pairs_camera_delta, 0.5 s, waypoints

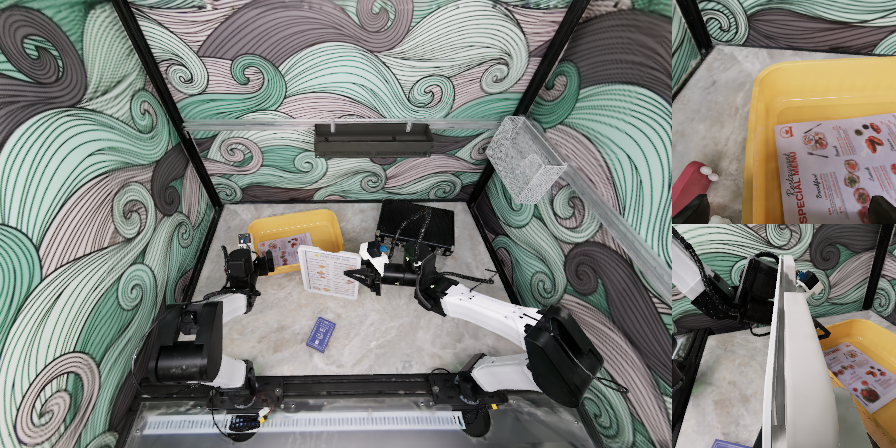R 35 125 737, -97 -4 24, 20 -71 67, 14. L -276 104 930, -12 -38 92, 99 -11 8, 91. Camera 891, 0 -65 -76

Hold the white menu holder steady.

R: position x=+65 y=-54 z=-28 rotation rx=+34.4 ry=+4.2 rz=-0.4 grip=-14 | L: position x=+20 y=-10 z=-11 rotation rx=+3.5 ry=+2.6 rz=-3.5
